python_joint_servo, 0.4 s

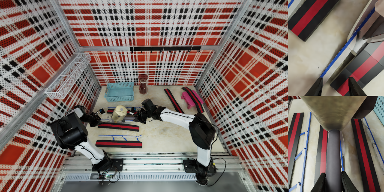R joints 48 115 81 -14 -29 -27, 291 134 114, 5 76 -64, 100 -8 -2, 24. L joints 37 108 66 -49 26 91, 304 442 34, 27 -35 -90, -81 -59 -1, 41. Camera -43 58 798, 64 1 -77, 1 -100 0
right.servo_j([0.837, 2.002, 1.419, -0.250, -0.499, -0.471])
right.gripper.move(0.024)
left.servo_j([0.648, 1.879, 1.156, -0.847, 0.462, 1.594])
left.gripper.move(0.041)

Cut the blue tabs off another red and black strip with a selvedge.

right.servo_j([0.841, 2.020, 1.438, -0.236, -0.497, -0.481])
right.gripper.move(0.000)
left.servo_j([0.652, 1.920, 1.177, -0.889, 0.539, 1.713])
left.gripper.move(0.042)
